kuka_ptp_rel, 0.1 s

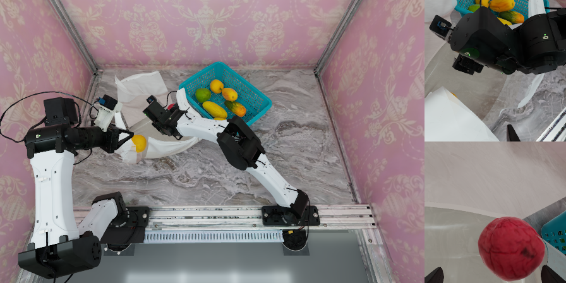R joints 57 142 116 -26 34 3, 405 152 63, 73 12 -67, 49 -77 40, 86. L joints 13 51 63 -73 41 33, 200 237 262, 51 -56 -66, -56 -79 24, 20. Camera -164 -15 872, 48 -1 -88, -1 -100 1

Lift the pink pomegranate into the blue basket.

R: PTP_REL {A1 0.00, A2 0.06, A3 0.19, A4 -0.12, A5 -0.02, A6 0.02}
R: GRIP(86.8)
L: PTP_REL {A1 0.03, A2 0.05, A3 0.03, A4 -0.01, A5 0.01, A6 0.03}
L: GRIP(9.4)
